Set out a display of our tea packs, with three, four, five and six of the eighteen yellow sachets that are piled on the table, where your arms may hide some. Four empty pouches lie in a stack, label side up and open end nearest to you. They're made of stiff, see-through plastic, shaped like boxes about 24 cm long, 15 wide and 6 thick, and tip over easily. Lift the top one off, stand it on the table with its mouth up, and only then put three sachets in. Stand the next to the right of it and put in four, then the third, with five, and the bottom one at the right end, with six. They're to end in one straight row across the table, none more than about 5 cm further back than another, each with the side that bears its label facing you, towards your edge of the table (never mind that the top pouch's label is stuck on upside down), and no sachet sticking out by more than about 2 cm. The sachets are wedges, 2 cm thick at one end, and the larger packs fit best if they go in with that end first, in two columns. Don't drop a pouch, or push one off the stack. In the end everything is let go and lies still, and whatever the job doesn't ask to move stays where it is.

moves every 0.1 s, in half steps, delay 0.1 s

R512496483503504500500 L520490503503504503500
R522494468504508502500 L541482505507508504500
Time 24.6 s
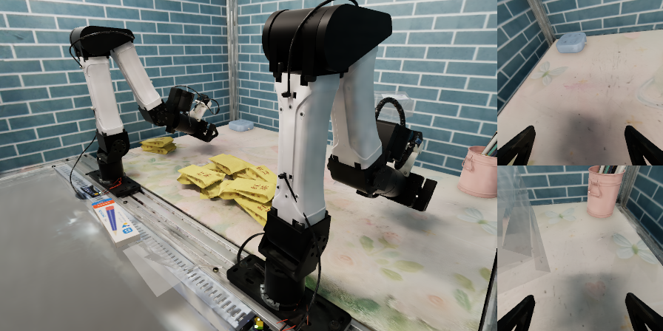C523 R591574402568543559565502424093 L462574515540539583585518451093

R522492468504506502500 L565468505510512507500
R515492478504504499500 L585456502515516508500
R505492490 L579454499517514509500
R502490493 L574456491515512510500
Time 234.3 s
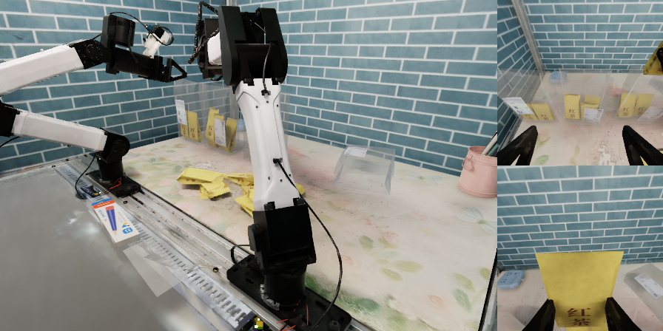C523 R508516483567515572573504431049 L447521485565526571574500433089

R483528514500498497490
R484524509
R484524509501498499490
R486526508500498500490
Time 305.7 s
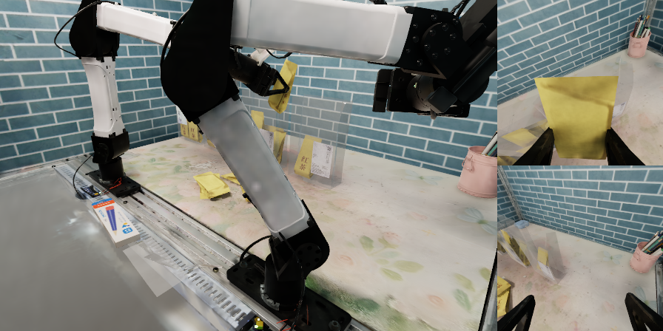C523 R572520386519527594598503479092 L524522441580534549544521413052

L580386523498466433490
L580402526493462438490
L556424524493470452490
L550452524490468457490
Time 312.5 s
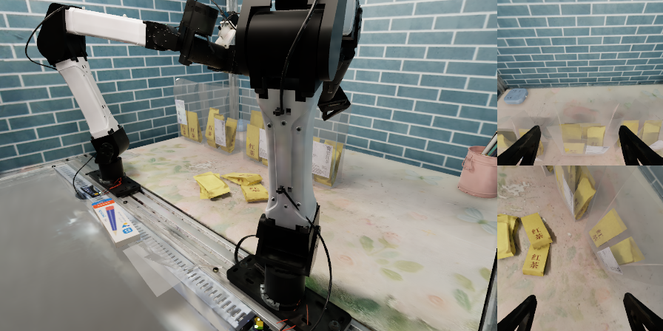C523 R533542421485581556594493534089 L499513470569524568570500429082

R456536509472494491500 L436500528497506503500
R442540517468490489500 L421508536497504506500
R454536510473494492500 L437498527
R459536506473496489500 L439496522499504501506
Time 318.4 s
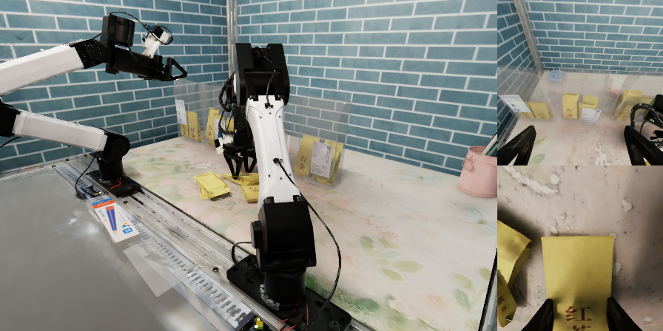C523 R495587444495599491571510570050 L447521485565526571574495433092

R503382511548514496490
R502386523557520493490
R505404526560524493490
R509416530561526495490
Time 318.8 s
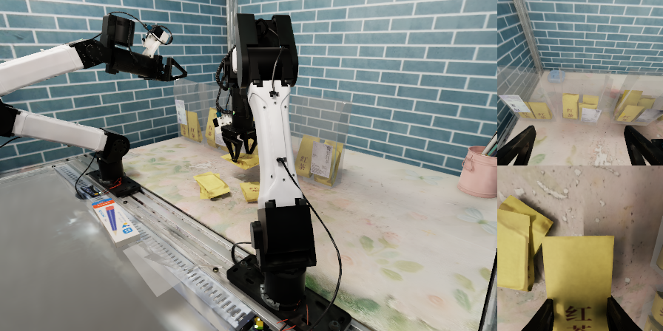C523 R495572443497600509574497568050 L447521485565526571574495433092

R513418531562528496490
R517414536565530496490
R520408539568532499490
R522404537569532501490
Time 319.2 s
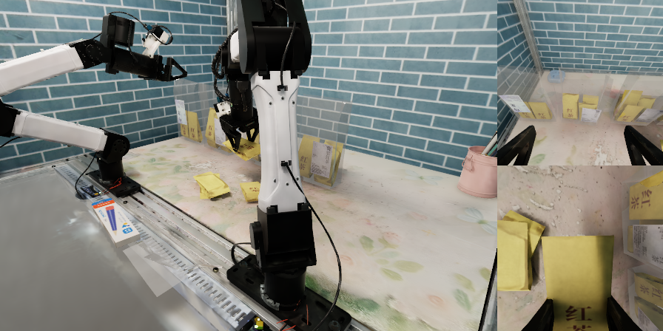C523 R496562442502594534580478555050 L447521485565526571574495433092

R527402538571532502490
R530400538571532502490
R533396538572532503490
R536394538572530503490
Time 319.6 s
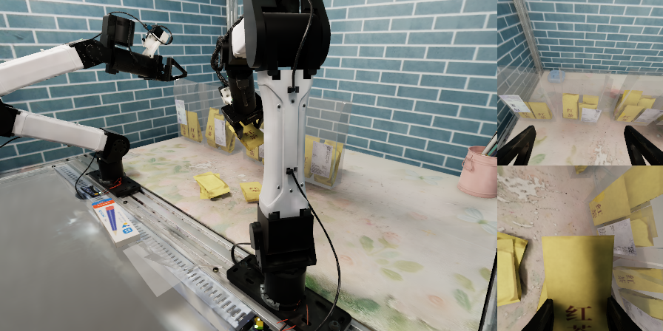C523 R500554443508584554585466540050 L447521485565526571574495433092

R537390536575530504490
R540386536575530504490
R543382537576528505490
R544378535578528506490
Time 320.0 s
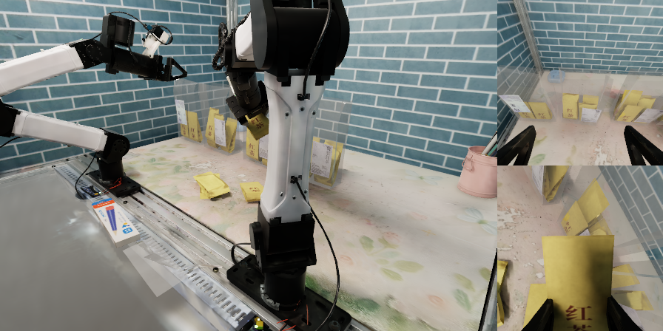C523 R505545445515567572588457521050 L447521485565526571574495433092

R546374531579528508490
R547370527580526509490
R549366523582526511490
R552362517582526511490
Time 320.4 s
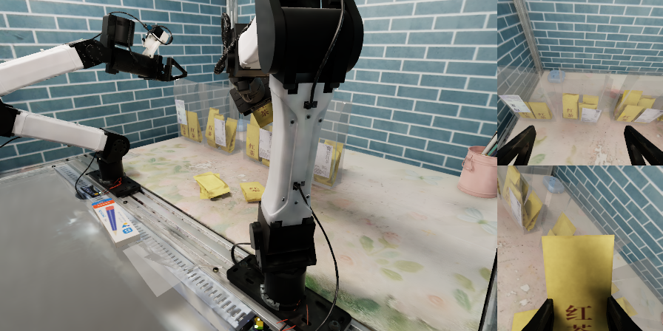C523 R509534448522543587589455500050 L447521485565526571574495433092

R552360511583524512490
R554358504583524512490
R560360496582526514490
R563360488582526514490
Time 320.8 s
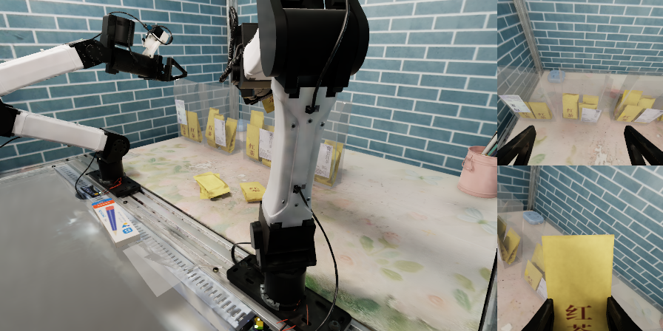C523 R515523451529519594590461480050 L447521485565526571574495433092

R570368481580530515490
R576376478579532516490
R584396481573536522490
R588418486567538527490
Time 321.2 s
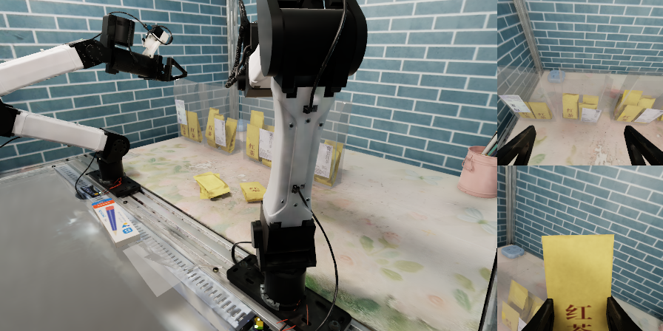C523 R523511451539497592588471462050 L447521485565526571574495433092

R596448491560540531490
R602460494557542534490
R592480496547538532490
R577492494540534528490
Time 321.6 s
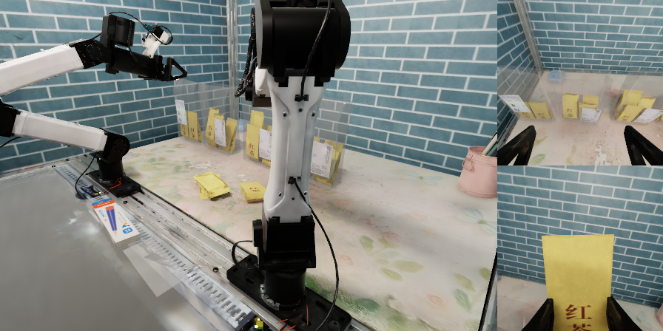C523 R536512453556488582581488442050 L447521485565526571574495433092

R558500492532526522490
R530502494524516516490
R511498495519508512490
R500494494518504508490
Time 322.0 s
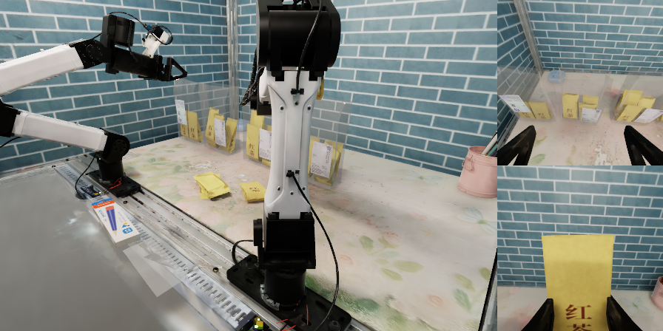C523 R543518455566491574574496433050 L447521485565526571574495433092

R499496496515502505490
R497498494513502505490
R495498494513502505490
R495500494511502503490
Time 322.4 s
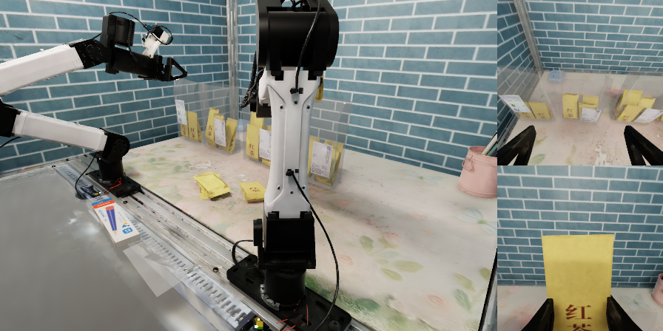C523 R543520455566491574574497433050 L447521485565526571574495433092

R496504493510502505490
R497506494510502505490
R496504493510500505490
R497502494511500503490
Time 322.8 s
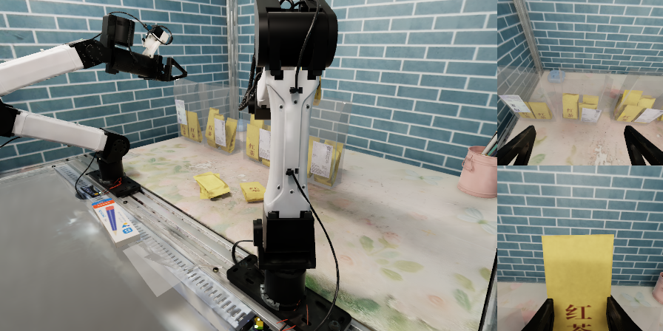C523 R542522456566493575575496434050 L447521485565526571574495433092

R499498493511502503490
R500492494513502505490
R500486492514502503490
R503484492514502503490
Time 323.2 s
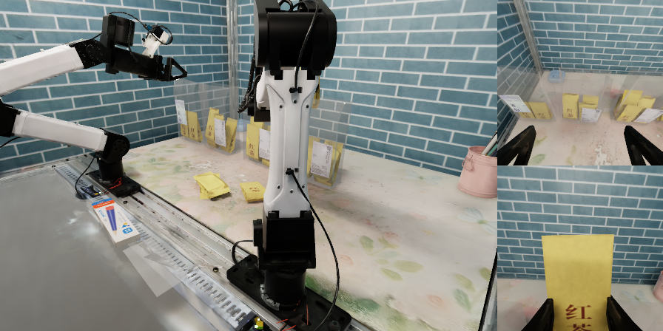C523 R541524456566494575575495434050 L447521485565526571574495433092

R503484492514502503490
R502486493514502503490
R502488493511502503490
R502492496507502502490
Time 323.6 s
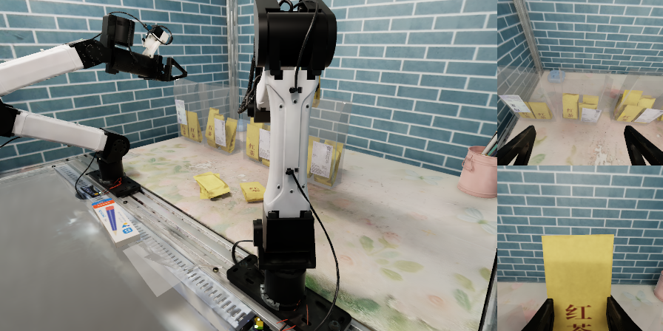C523 R541523455566492575575498434050 L447521485565526571574495433092

R500496497
hold
hold
hold
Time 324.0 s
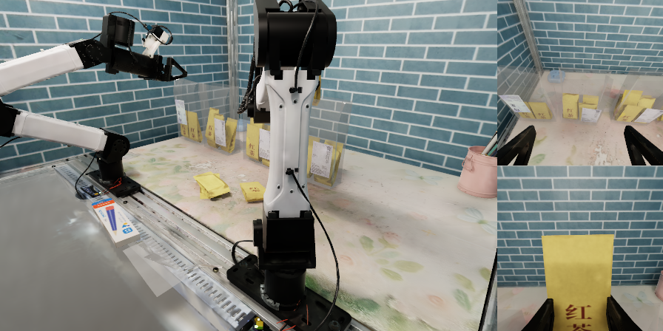C523 R541522455567490574574500433050 L447521485565526571574495433092

hold
R500502500499500499533
R499502501499498499533
R500502503499500499522
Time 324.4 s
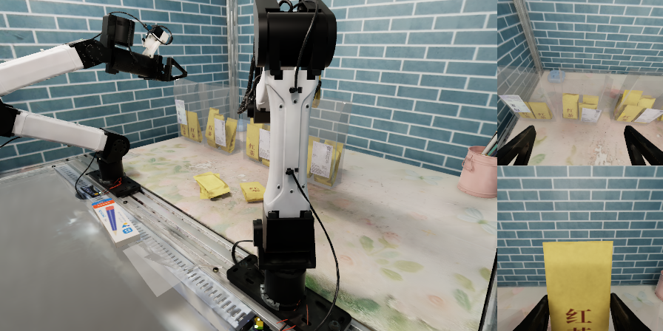C523 R541522455567490574574500433070 L447521485565526571574495433092

hold
hold
hold
R493478493
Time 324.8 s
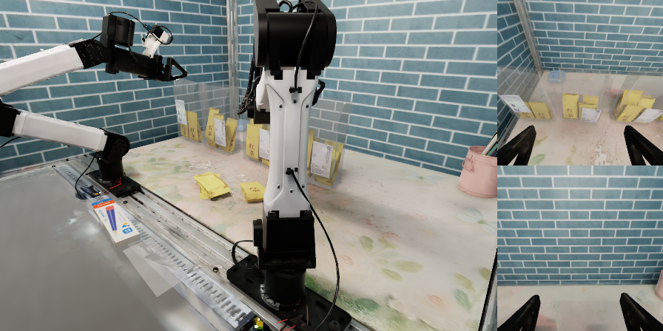C523 R541522455567490574574500433082 L447521485565526571574495433092

R485460484
R469460479489494503500
R460458472479492504500
R457482469466488505500
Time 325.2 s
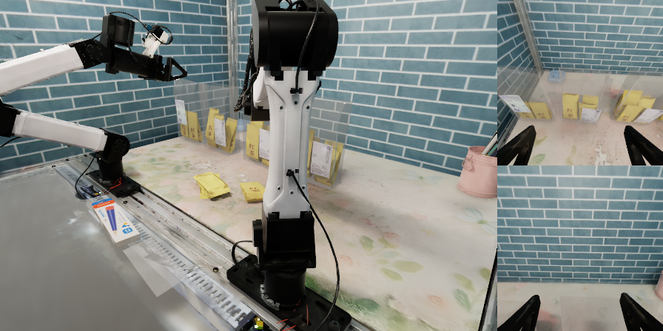C523 R537520453564494577576497436082 L447521485565526571574495433092

R458510473456486506500
R464542476447486506500
R464560476443484507500
R465564475445482508500
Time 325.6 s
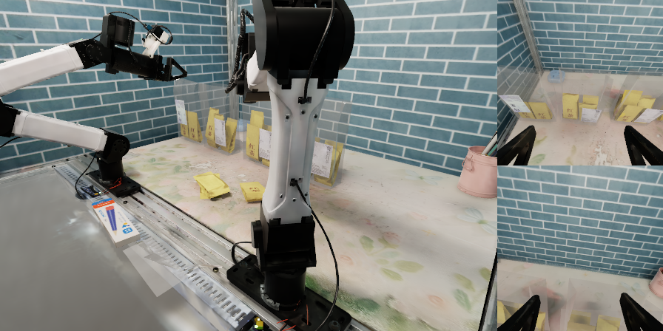C523 R530523450559512580581485443082 L447521485565526571574495433092

R464558474446480510500
R465554472449480513500
R465552472449480516500
R465552472449480516500
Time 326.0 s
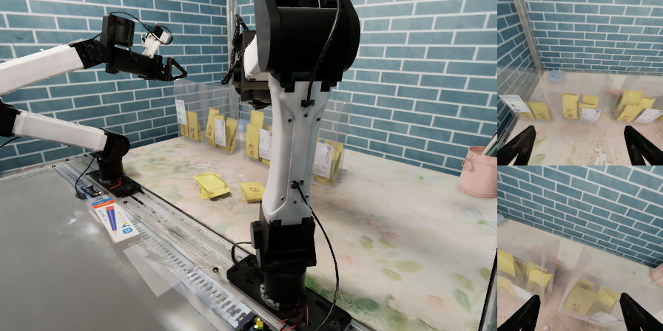C523 R525533447550535579586475457082 L447521485565526571574495433092

R465554472449482518500
R465558472449482518500
R465568472444482520500
R467576468443482518505
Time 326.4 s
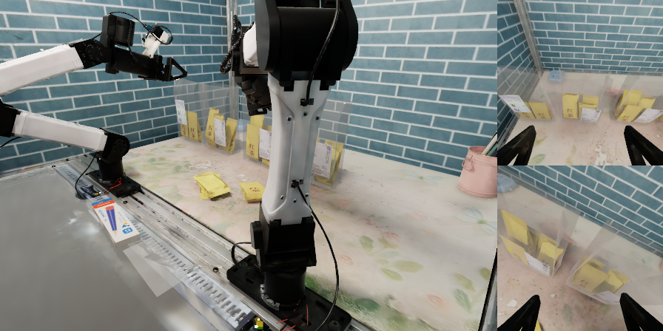C523 R521539445541554574591473469082 L447521485565526571574495433092

R467572465443484518505
R470568462444486520500
R471564461444488520500
R473562460444488520500
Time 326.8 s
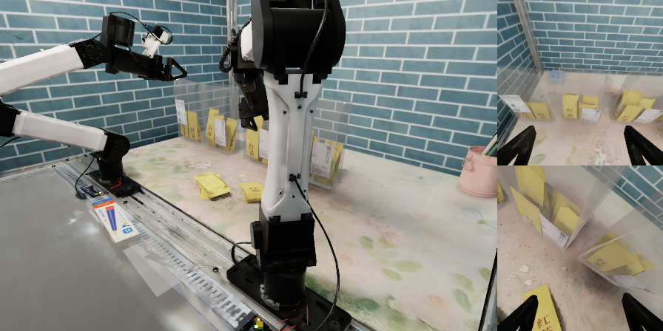C523 R515550442530574560595473485086 L447521485565526571574495433092

R473562457443488518500
R476560454443488518500
R476558451443486515500
R475556450442486517500
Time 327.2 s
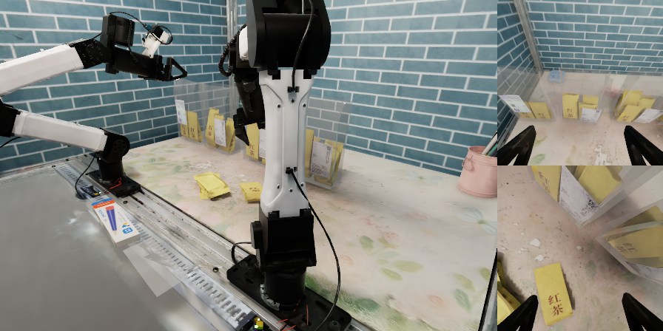C523 R510560439520589541598479497086 L447521485565526571574495433092

R475554450442484517500
R476552448443484518500
R479552446442486517500
R479554446442486517500
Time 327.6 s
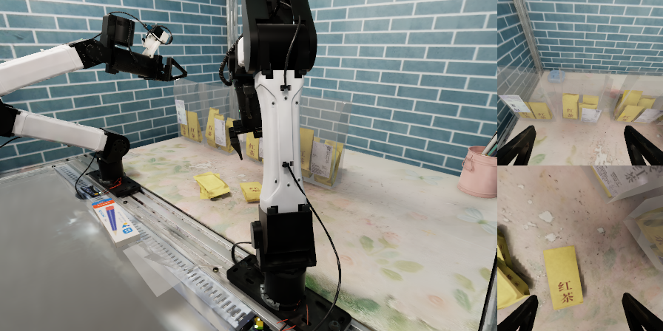C523 R506570436512598518599487509086 L447521485565526571574495433092

R479554448442488517500
R484554451449492513500
R493546457457494510500
R497534462466496508500
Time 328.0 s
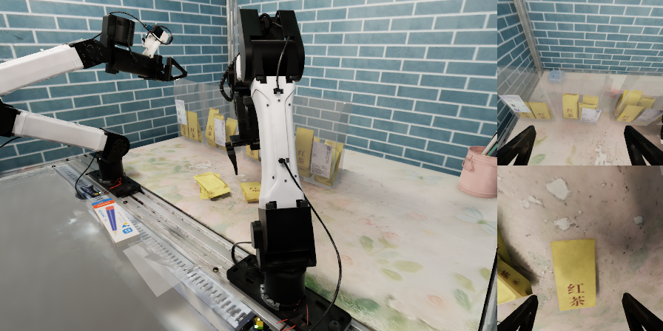C523 R502580433506600496598495517086 L447521485565526571574495433092

R501514469474498505500
R504510475480500502500
R505508476483502502500
R505512476482502501500
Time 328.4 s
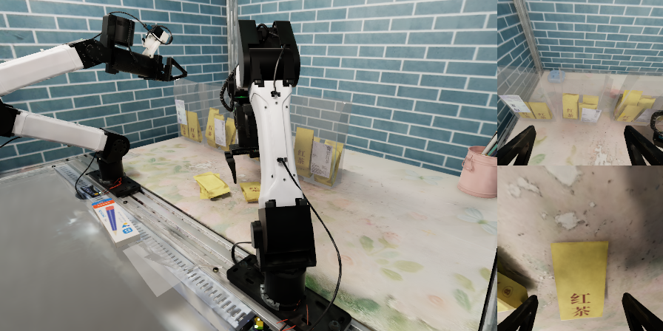C523 R502585431505599488598497519086 L447521485565526571574495433092

R505512476482502501500
R505508479483502502500
R505504479483502502500
R506504480484502501500
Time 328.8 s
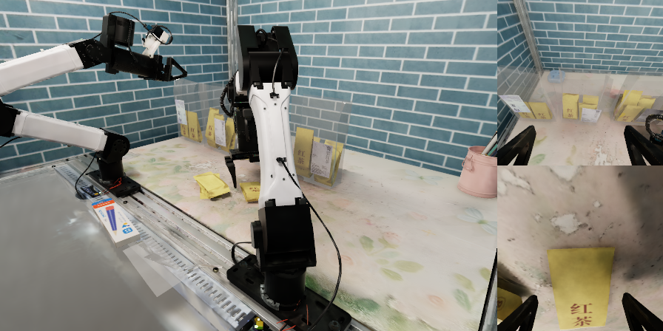C523 R502589431505599485598498519086 L447521485565526571574495433092

R506506478483502502500
R508504476484502501500
R506498478484502501500
R506494478487502501500
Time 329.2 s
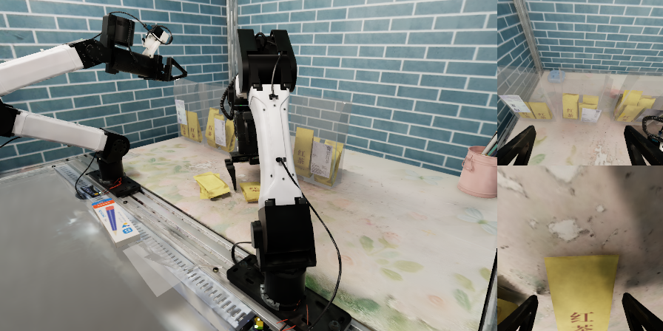C523 R502590431505598483598498518086 L447521485565526571574495433092

R506492478487502501500
R506492478487502501500
R506492478487502501500
R505492479487500501500
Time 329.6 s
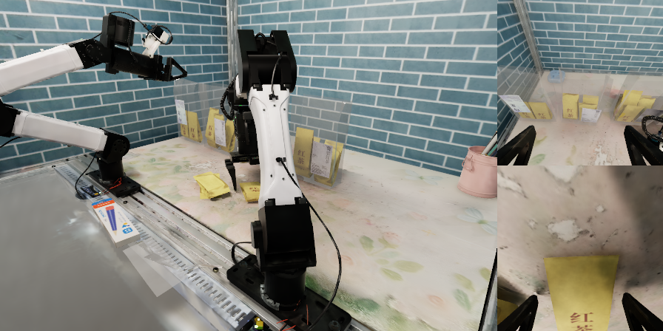C523 R502590431505598483598498518086 L447521485565526571574495433092

R503494480490500501500
R502498484493500501500
R502500490
R500500494
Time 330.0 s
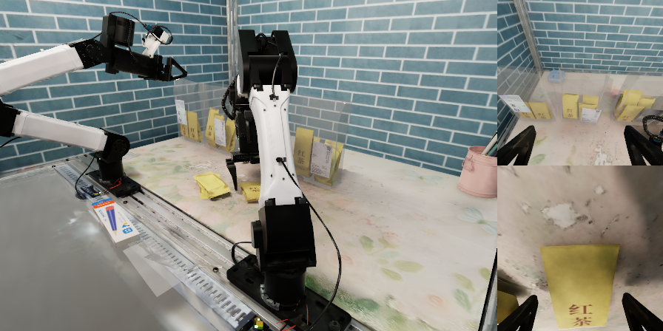C523 R502589429505598478598499518086 L447521485565526571574495433092

hold
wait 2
R500504500
R500506500
R500506500500500500460
